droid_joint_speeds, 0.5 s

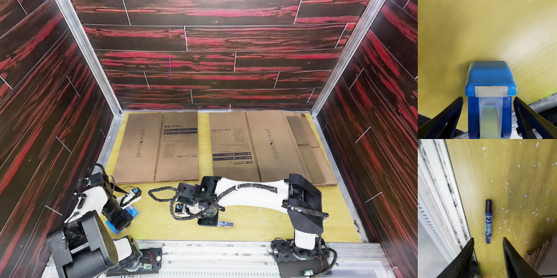R joints 70 107 83 -65 0 -12, 114 25 88, 1 0 -100, 99 -13 1, 46. L joints 25 74 34 -51 0 69, 154 376 25, -1 0 -100, -71 -71 1, 84. Camera -120 35 874, 61 -3 -79, -6 -100 -1

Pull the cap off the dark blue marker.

[0.01, 0.04, -0.16, 0.27, 0.01, 0.00, 0.51, 0.00, 0.00, 0.00, 0.00, 0.00, 0.00, 0.09]
